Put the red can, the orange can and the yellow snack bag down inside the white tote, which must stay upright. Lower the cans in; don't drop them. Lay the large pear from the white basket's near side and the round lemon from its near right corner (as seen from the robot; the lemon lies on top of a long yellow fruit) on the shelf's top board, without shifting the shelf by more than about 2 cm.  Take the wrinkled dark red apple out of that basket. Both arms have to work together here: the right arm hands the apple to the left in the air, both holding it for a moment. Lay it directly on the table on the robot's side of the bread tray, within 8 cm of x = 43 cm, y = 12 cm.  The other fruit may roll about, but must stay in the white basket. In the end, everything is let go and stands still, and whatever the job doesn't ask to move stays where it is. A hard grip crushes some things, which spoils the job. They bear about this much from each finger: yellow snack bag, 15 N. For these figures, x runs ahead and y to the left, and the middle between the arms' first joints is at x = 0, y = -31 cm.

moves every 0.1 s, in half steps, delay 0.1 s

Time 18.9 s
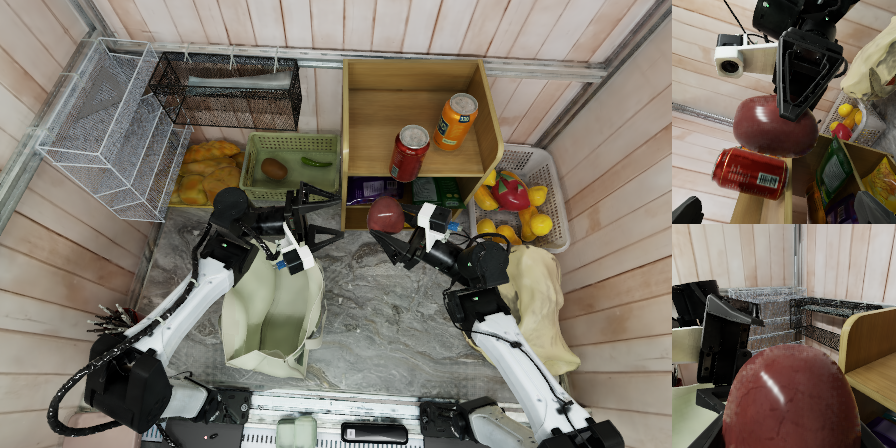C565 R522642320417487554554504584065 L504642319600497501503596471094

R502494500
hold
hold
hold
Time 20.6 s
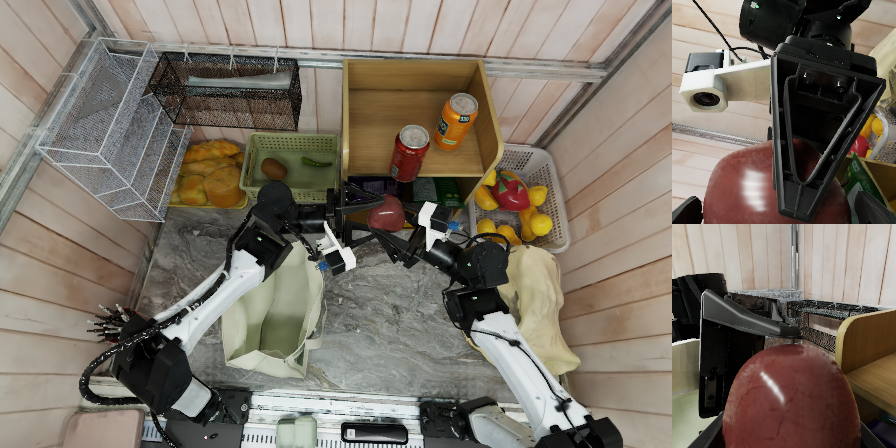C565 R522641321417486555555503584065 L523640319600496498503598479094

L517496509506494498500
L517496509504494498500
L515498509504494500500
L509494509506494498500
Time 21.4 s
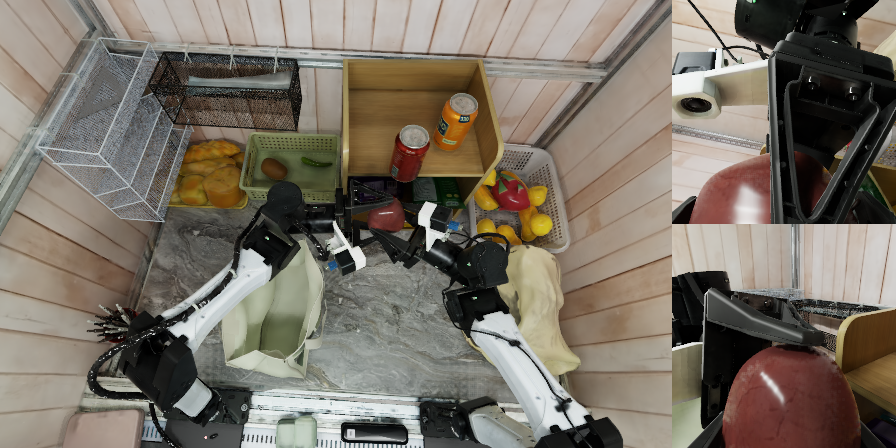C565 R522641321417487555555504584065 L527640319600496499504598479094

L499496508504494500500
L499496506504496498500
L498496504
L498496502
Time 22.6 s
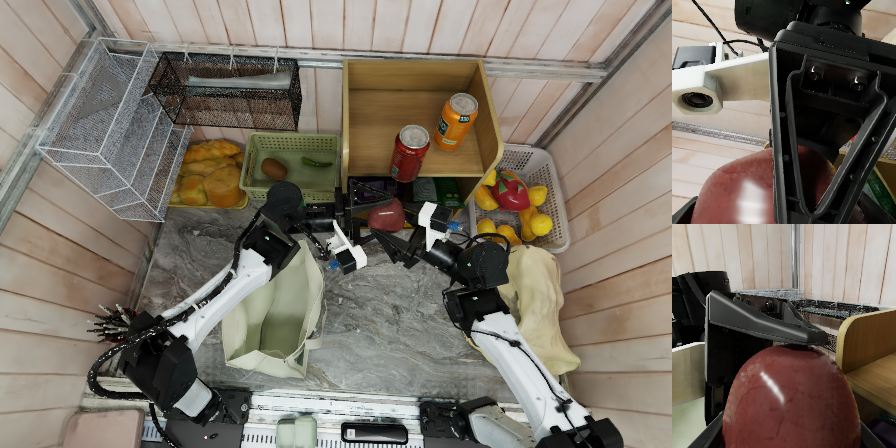C565 R522641321417486555555503584065 L527639320600495501505598482089

L500502500500500500493
L500502500500500500493
L500502500500500500493
L500502500500500500493
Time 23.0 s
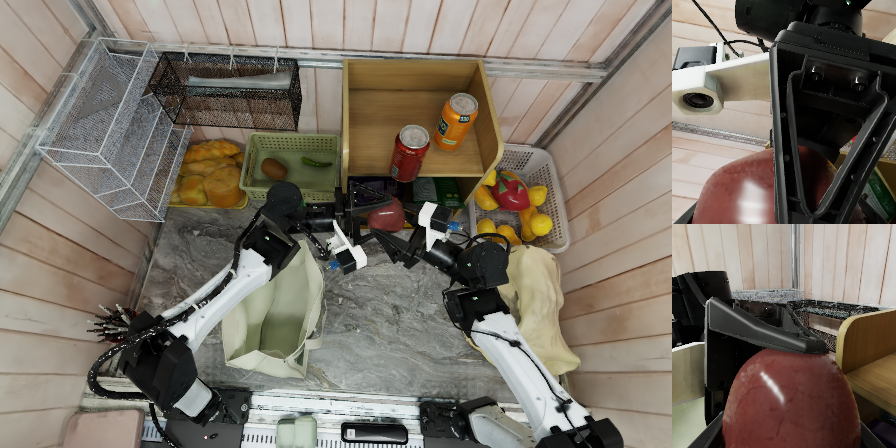C565 R522641321417486555555503584065 L527639320600495501505598482080

L500502500500500500493
L500502500500500500495
L500502500498500500506
hold
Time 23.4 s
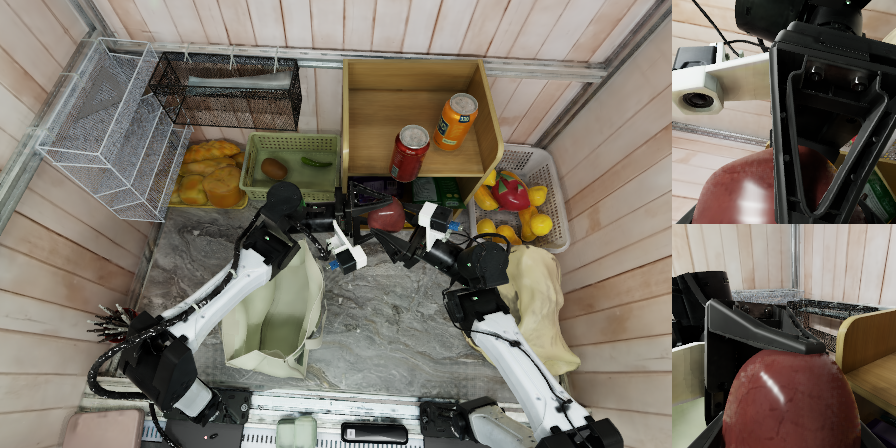C565 R522641321417486555555503584065 L527639320600495501505598482078

R500500500500500500528
R500502500500500500528
R500500500500500500516
hold
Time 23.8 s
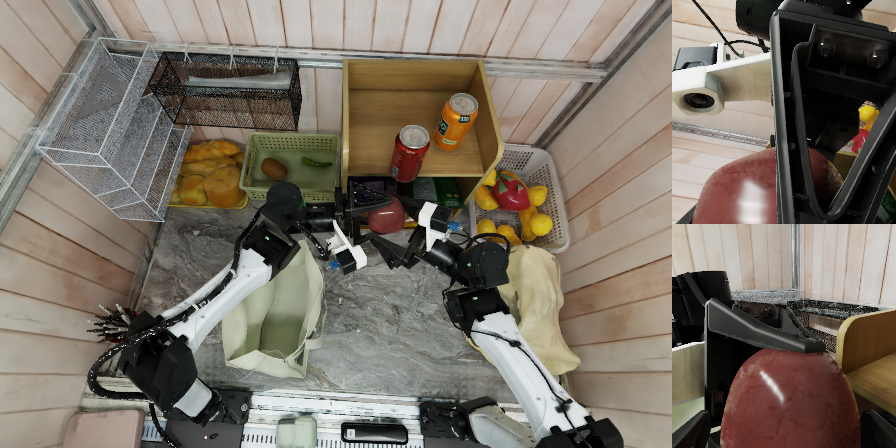C565 R522641321417486555555503584092 L527639320600495501505598482078

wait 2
R506494505496506496500 L470504501
R511488511494512495500 L442506501
R511486511494512495500 L446504497
R515474515496516494500 L429482490502500498500
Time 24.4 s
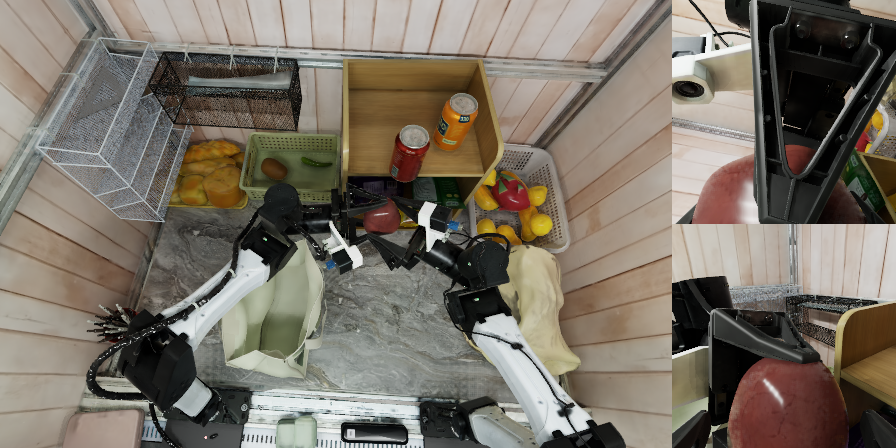C565 R522642320418489556556506583092 L523643322600497503504598478078

R520470518493520493500 L422466477506500496500
R524468522491522491500 L409466472504498496500
R520472518495518492500 L428468476504500496500
R522476520493520491500 L428474480499496494500
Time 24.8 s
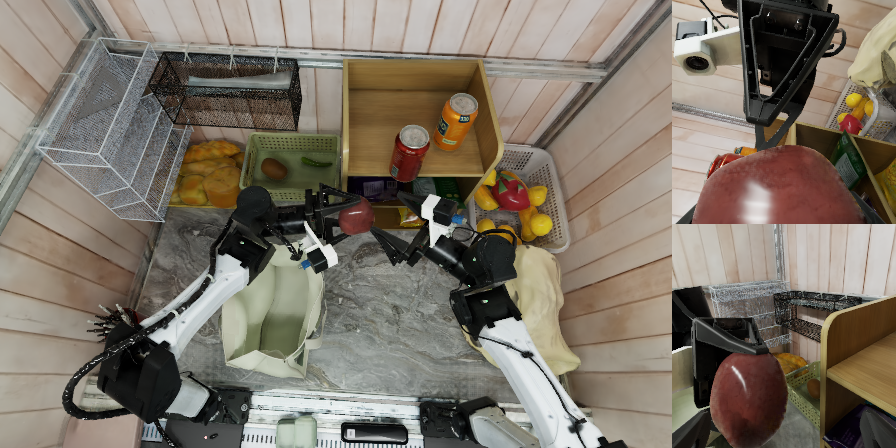C565 R524638322422494562562507578092 L511643322600497507505597477078

R524480522489524489500 L426484480494494495500
R528472524487528487500 L412490481490490495500
R524470518491524489500 L426480484494492495500
R528472518491524489495 L428476482494490495500
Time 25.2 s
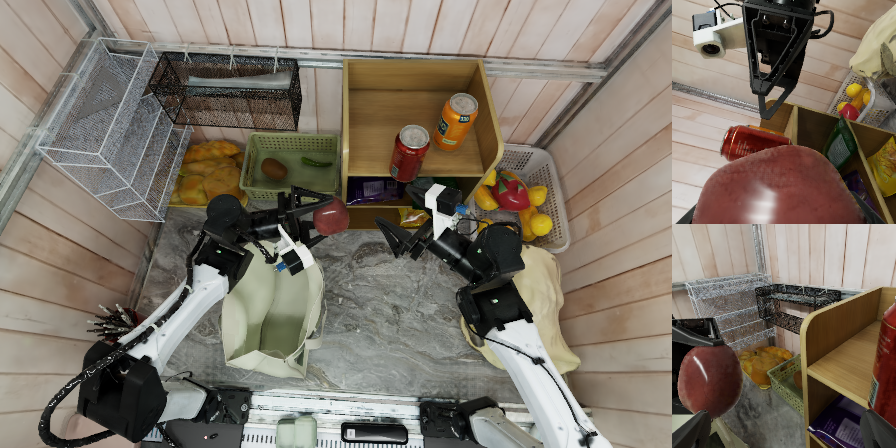C565 R528635325428501570570508571092 L499643322599495514508596473078

R528480518487524487495 L426484482490486495500
R528478522485528485500 L414492483483482493500
R521480516489520489500 L437488487488486495500
R522484520487522485495 L439488489485484493500
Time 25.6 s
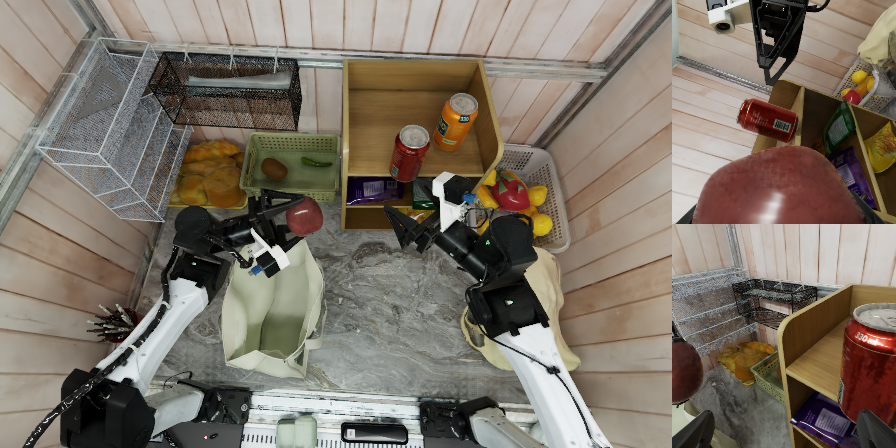C565 R532631326437508577578508562088 L486642322597494525514594468078

R526492526483526483495 L433494492481480492500
R524490528483526483492 L431500492479480492500
R527490532480530482504 L420496499479472492500
R531494534476532480507 L420498501475470490500
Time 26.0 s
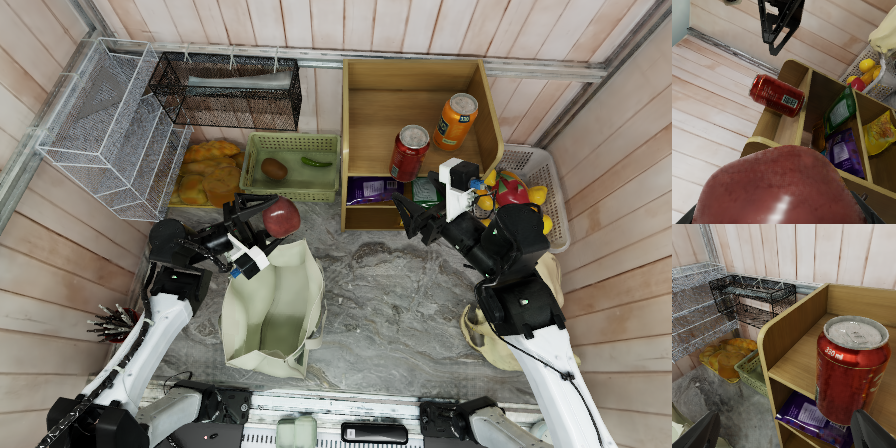C565 R535626328447516583585507553081 L476641322593493535521590463078

R527502530480528482505 L436506499477476492500
R528504528480528482500 L434512502471472488500
R530508526478528480500 L428518506467470487500
R520504524483522483500 L442518505471474490500
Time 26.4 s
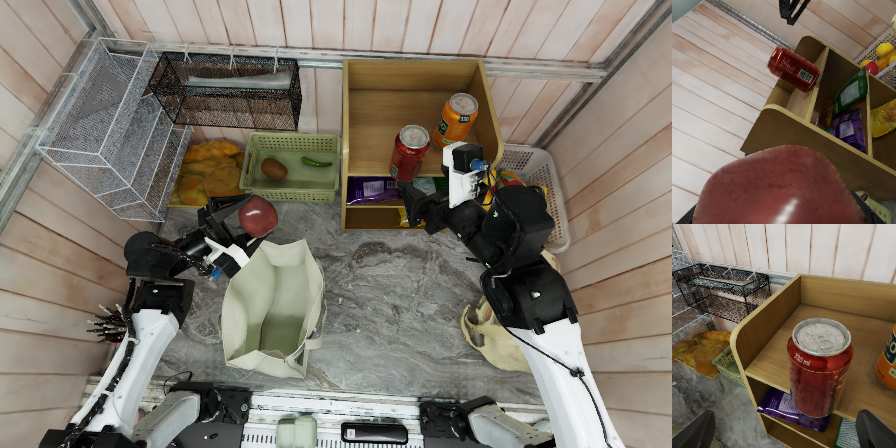C565 R539623331460527588591505541087 L464641322587492549531585458078

R520504522485520485500 L436518507471472488500
R520508518485520485500 L432524508467470487500
R513506517489514489500 L420532509463464485500
R509508513493510491500 L415534511460460483500
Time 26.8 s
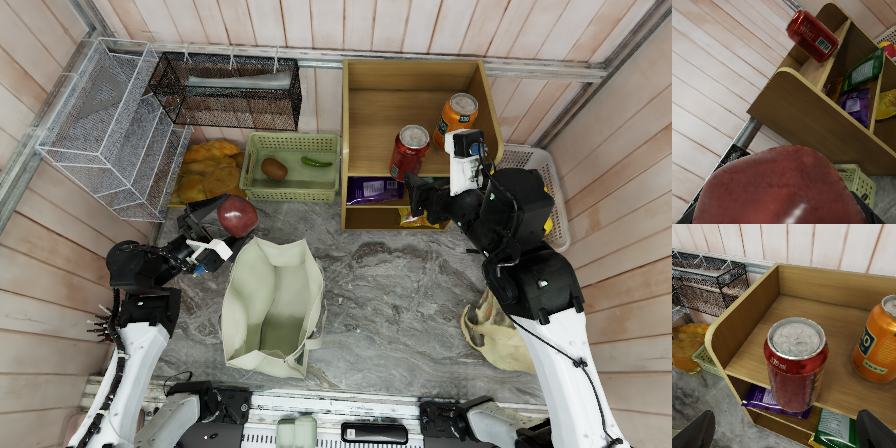C565 R542622334470535589595501531087 L453642324578495563543578454078

R505510508496504494500 L421540511460460483500
R499506510 L421548513458460481500
R497500510 L425558514456462482500
R497498510 L427562514456462480500
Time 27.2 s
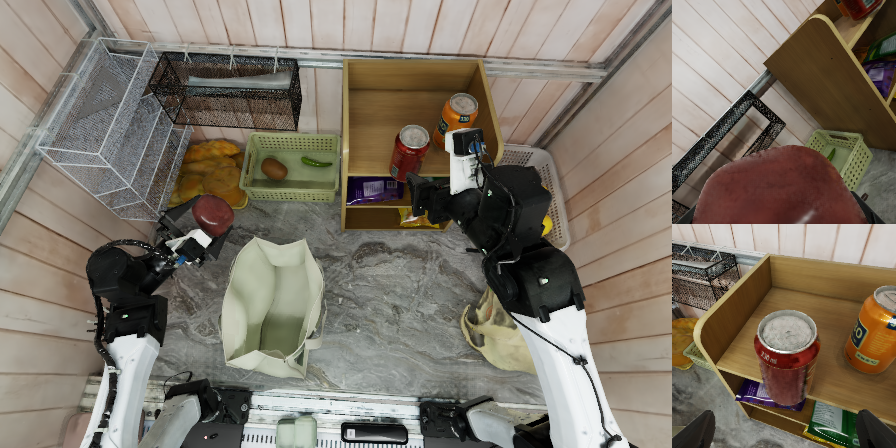C565 R543623333473538589596500529087 L440647327562501578559566452078

R497496510 L433568514458462479500
R497496506 L437572511458462481500
R496496502 L443576513458462481500
L443578513460460481500
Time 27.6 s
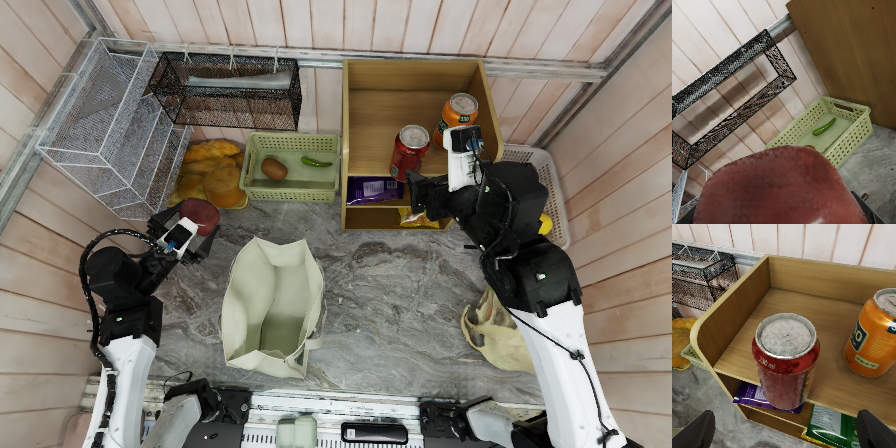C565 R543623335474538589596499528087 L430656330547513588574550454078

L445586515458460481500
L445592517458460481500
L449594518458462481500
L451594516458462481500
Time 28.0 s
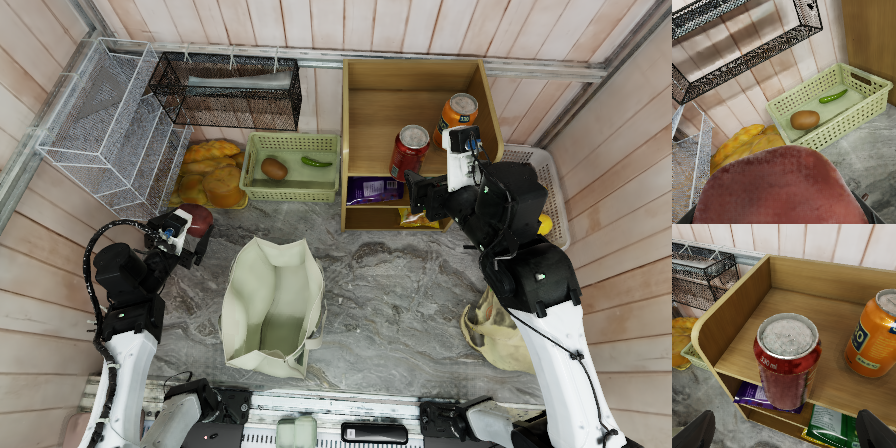C565 R543623335474538589596499529087 L421667333530527591586534462078

L455594516458462481500
L459592515460462481500
L473560510473474488500
L477552512475476488500
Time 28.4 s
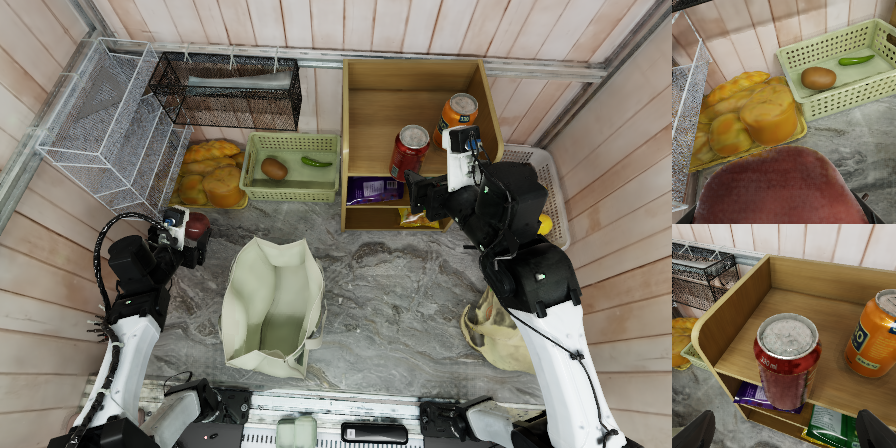C565 R543623335474538589596499529087 L414684336516545588595518474078

L475550518475474488500
L481536518481480492500
L482540522479478490500
L480540524477476490500
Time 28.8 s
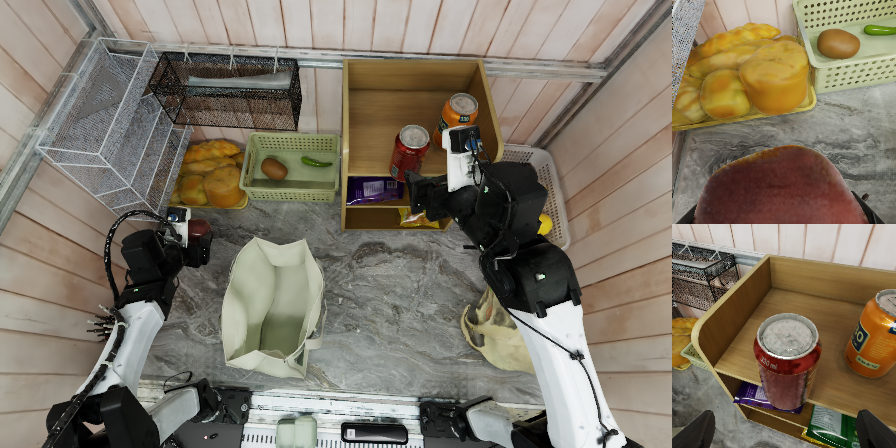C565 R543623335474538589596499529087 L410695337508557581598508484078

L484528525483482491500
L482540524479480490500
L482548522477476488500
L484538523481480492500
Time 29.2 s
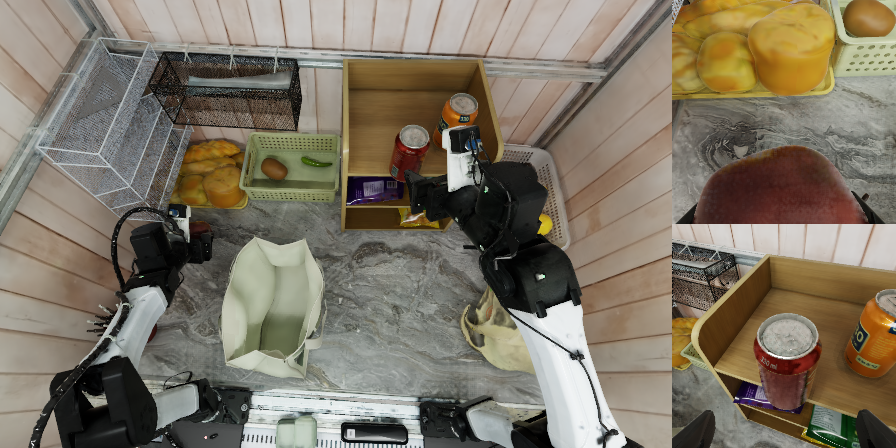C565 R543623335474538589596499529087 L407704340503567574600501495078

L486548521479480490500
L486550521477480490500
L486542523479480490500
L490540519481482492500
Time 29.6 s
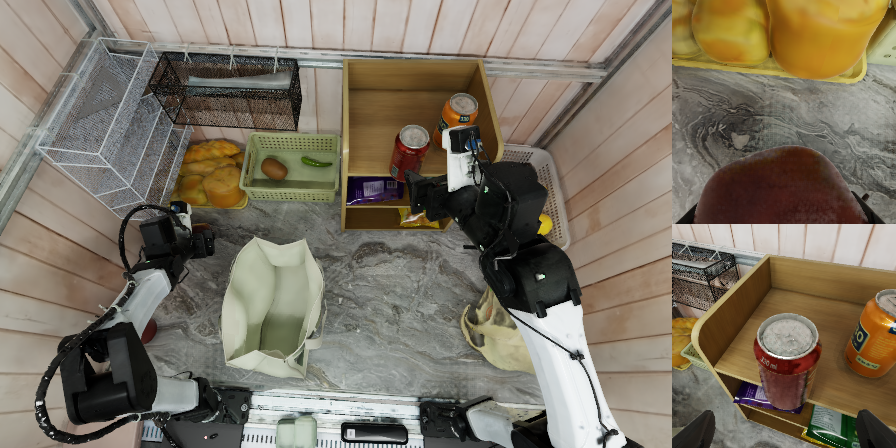C565 R543623335474538589596499529087 L404714343499576565600495507078

L493534513483486491500
L493530515485488493500
L495526512487490493500
L497514508490494497500
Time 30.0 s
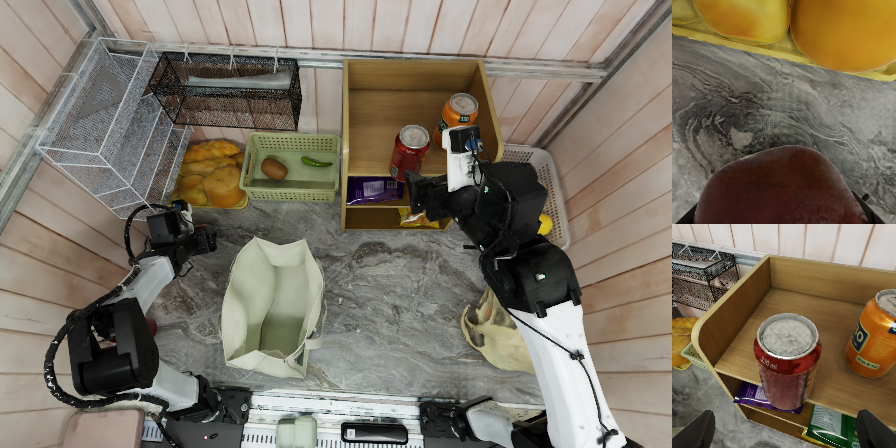C565 R543623335474538589596499529087 L403722345497581558598492516078

L499508506492496497500
L499506508494496497500
L499510508492496497500
L499514506492496497500
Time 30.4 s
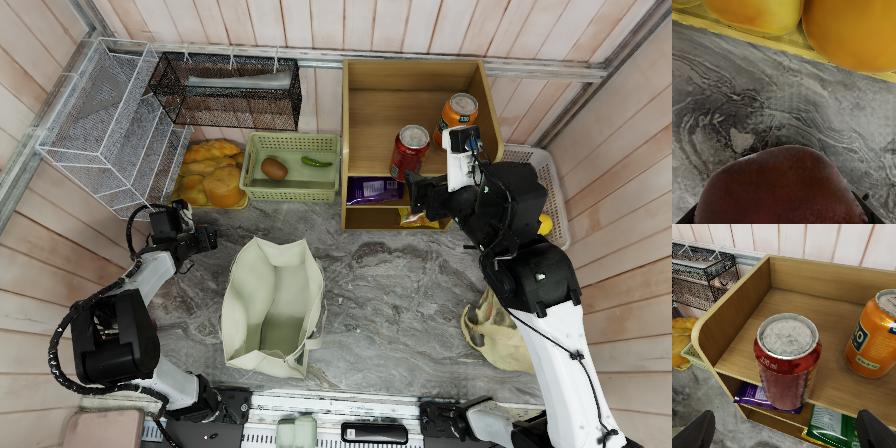C565 R543623335474538589596499529087 L402725346497583555598490520078

L499514506492496499500
L498510504492498499500
L500504504494500499500
hold
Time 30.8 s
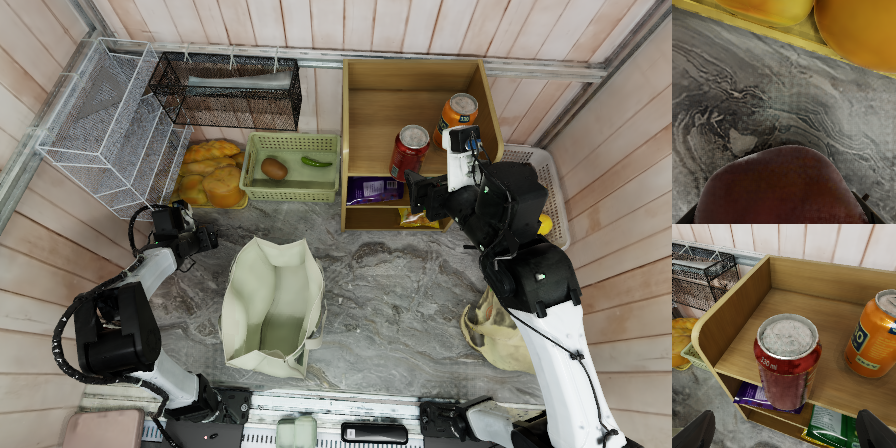C565 R543623335474538589596499529087 L401727346496585553597490523078

hold
hold
R496506518 L502500500496502500515
R489514539 L502500500496502500515
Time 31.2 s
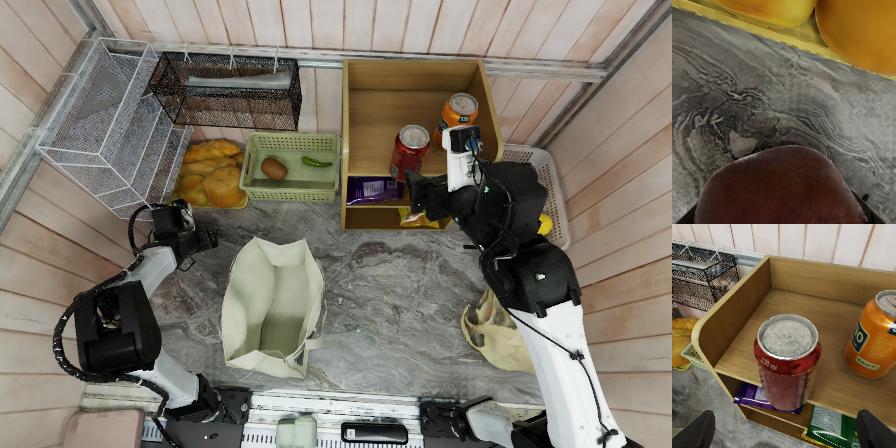C565 R543623335474538589596499529087 L401727347496585552597490524080

R481526562 L503480490498502500510
R477538578 L504460480
R478540576 L505434467
R481528564 L505410463
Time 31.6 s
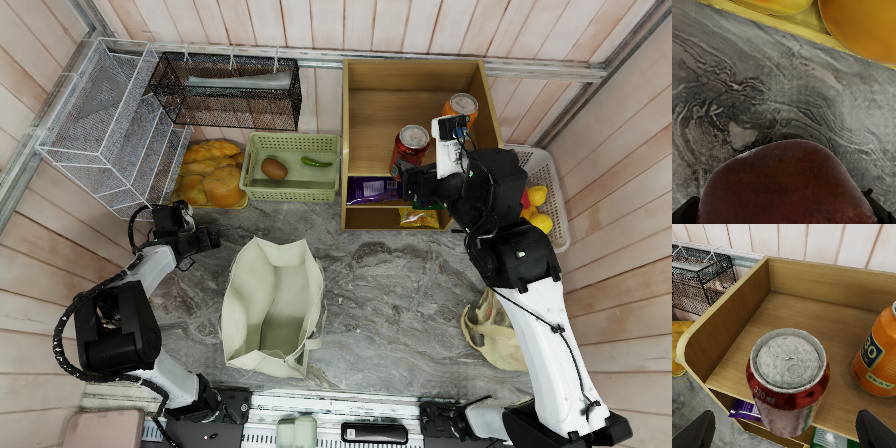C565 R540627344474538589596499529087 L402727345497587549597490524092

R490514543 L503414470506502501500
R493502531 L503430470
R494500525 L503450470
R496504522 L504454472
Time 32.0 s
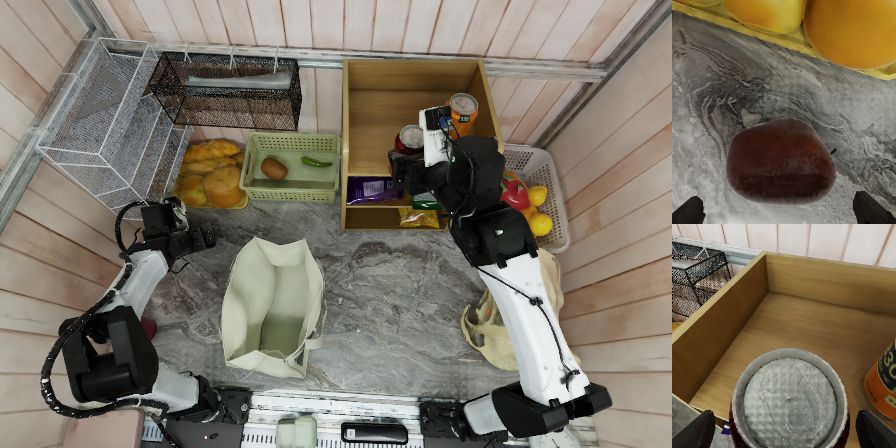C565 R538630351474538589596499529087 L402716341497586551597490524092

R496512520 L502450480
R497514516 L501454488
R499510510 L499458492506502501500
R501508508 L499462492
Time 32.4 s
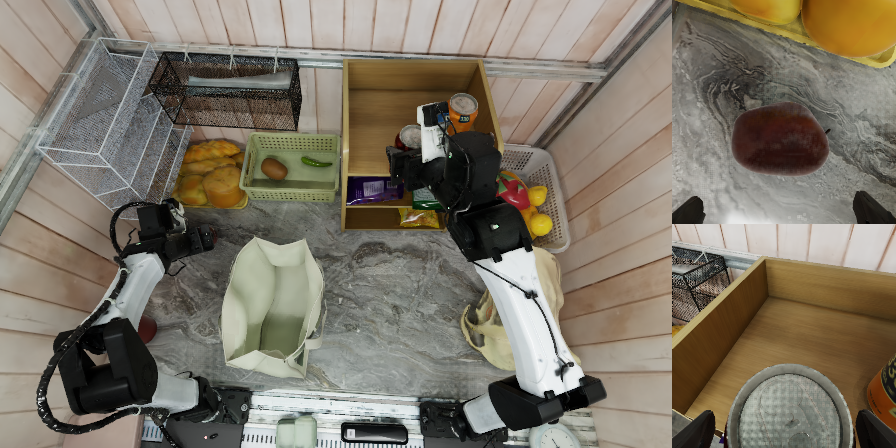C565 R537630353474538589596499529087 L403712338497587549597490524092

R501506506 L499460490506502501500
R500506504 L497456492506502501500
R500506504 L498454494508502501500
R500506504 L498458494508502501500
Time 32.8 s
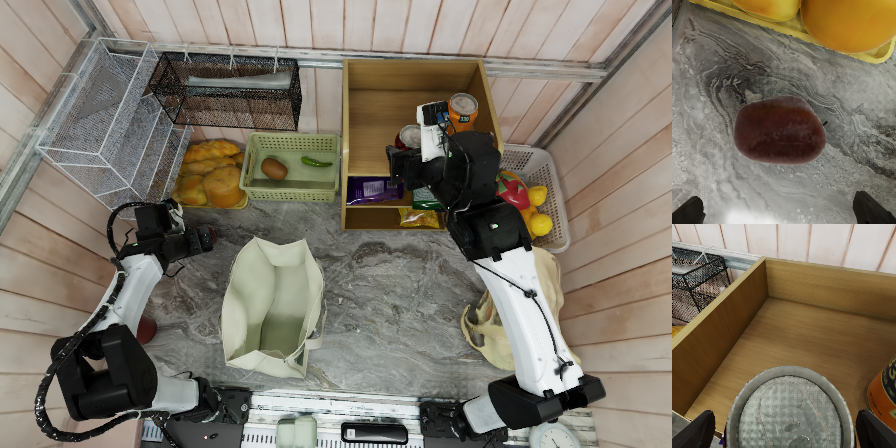C565 R537630353474537589596499529087 L403710336497588548597490524092

R500506504 L498466494506502501500
R500506502 L498472496506502501500
L498474500506502501500
L496474500508502501500
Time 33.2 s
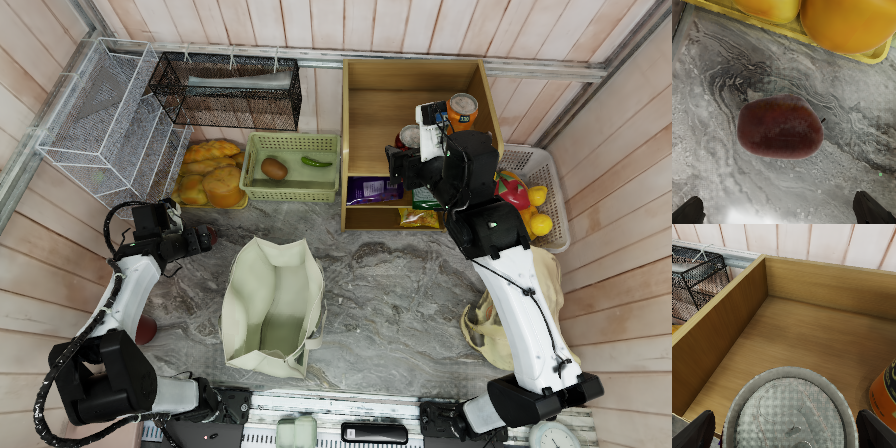C565 R537631354474538589596499529087 L403708335497588548597490524092

L496474502508502501500
L496474502508502501500
L498476502506502501500
L500486502
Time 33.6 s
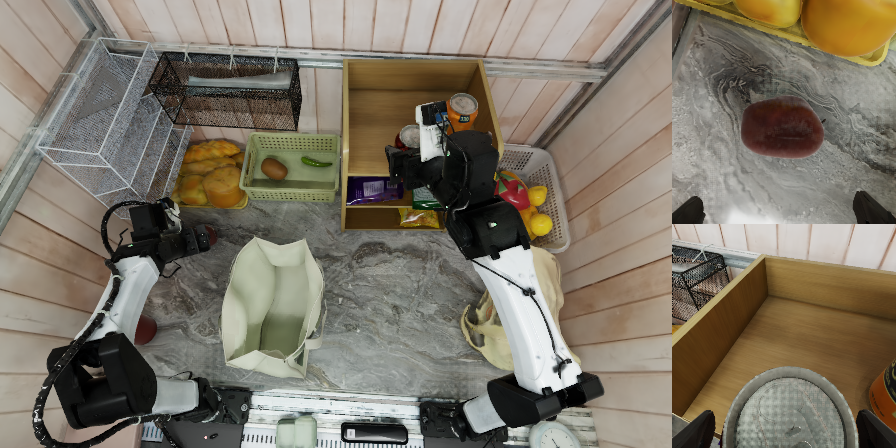C565 R537631354474538589596499529087 L403706335497587549597490524092

L502494502
hold
hold
hold
R500502500500502500460
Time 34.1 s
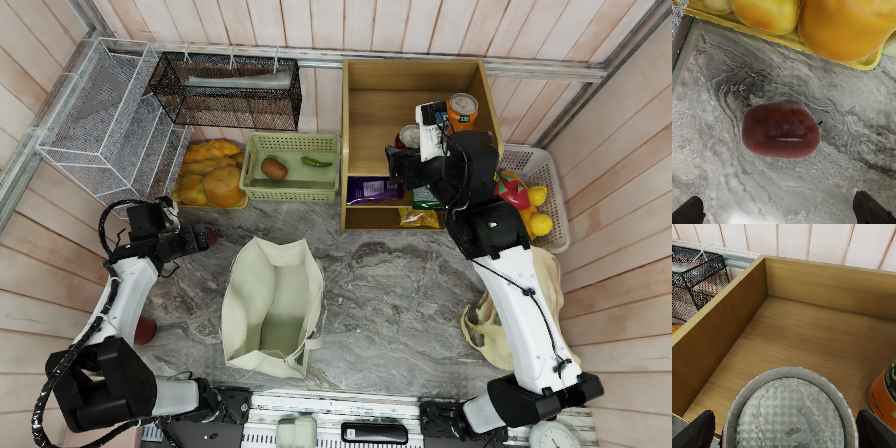C565 R537631354474538589596499529087 L403705336497586551597490523092

R500502500500502500460
R500502500500500500460
R500502500498500500460
R500502498498500500460
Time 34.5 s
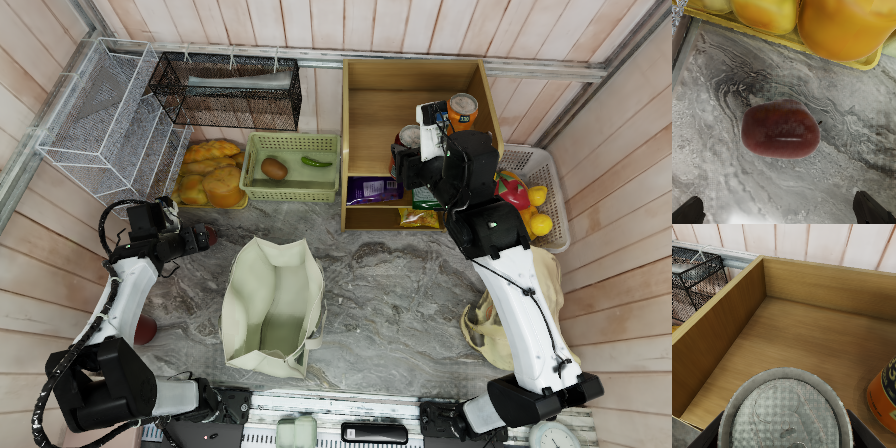C565 R537630354475538589596499528066 L403705335497586551597490523092

R500502498500500500460
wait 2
R487492485496500502490
R472484472494500504490
R450476454493500507490
R435468439491500509490
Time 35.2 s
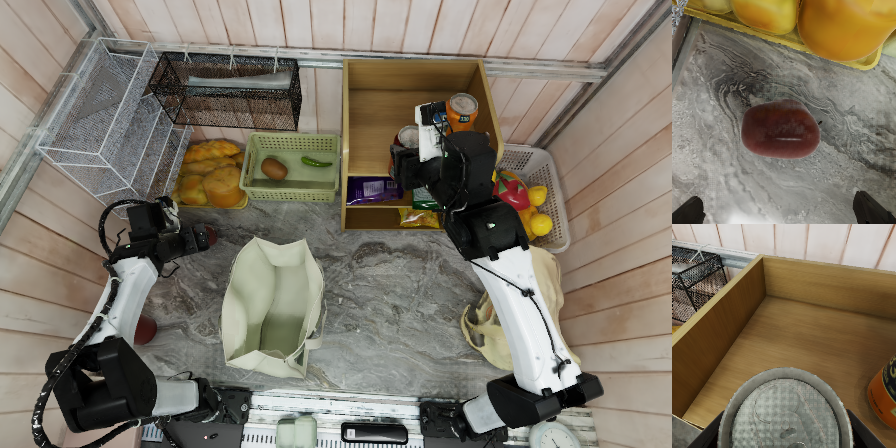C565 R535630353475539589596499527066 L403705335497586551597490523092

R426468434489502511490
R430468436489504511490
R443468445493508513490
R452470450495512512490
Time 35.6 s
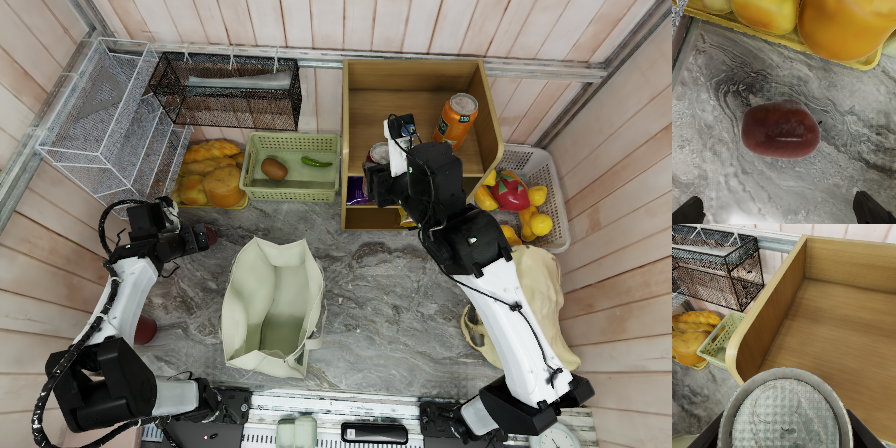C565 R521631342471547584595503531066 L403705335497586551597490523092

R454466452497514514490
R448462450497514516490
R465458467501512516490
R467466467501512516490
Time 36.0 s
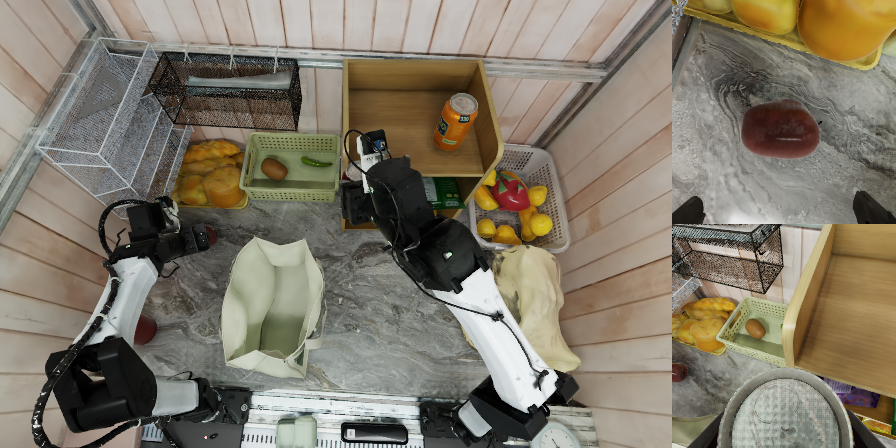C565 R510633333471553580595507530066 L403705335497586551597490523092

R465474465499514514490
R452478460499514514490
R459472467501512514490
R461480467501512514490
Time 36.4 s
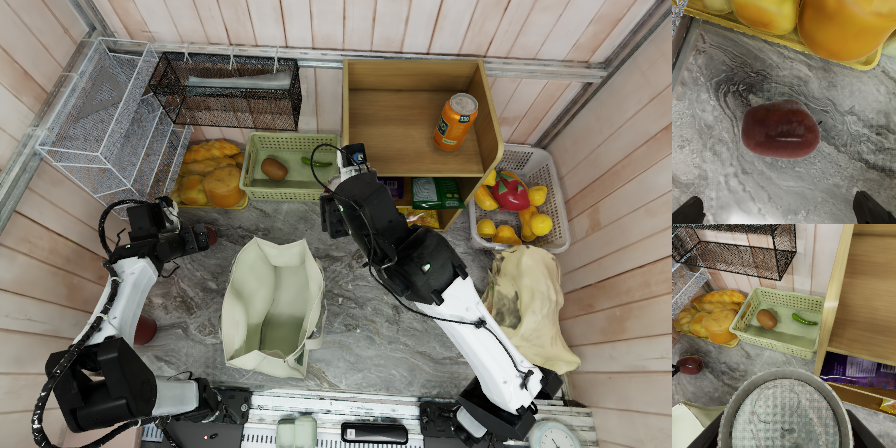C565 R501635327472557577596510528066 L403705336497586551597490523092

R465482467499514514490
R459486461499516516490
R467478471501514514490
R463486469499512514490
